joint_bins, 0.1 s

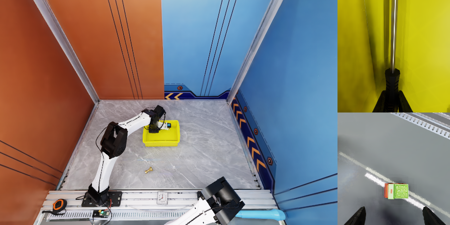R joints 120 104 69 -55 -35 -90, -242 -76 71, -50 -29 -81, -49 87 -1, 72. L joints -34 132 107 -51 -9 55, 431 50 35, 30 2 -95, -95 -2 -30, 19. Camera -125 -52 878, 65 0 -76, 0 -100 0

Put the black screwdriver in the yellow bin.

128 128 128 128 128 128 195 128 128 128 128 128 128 33
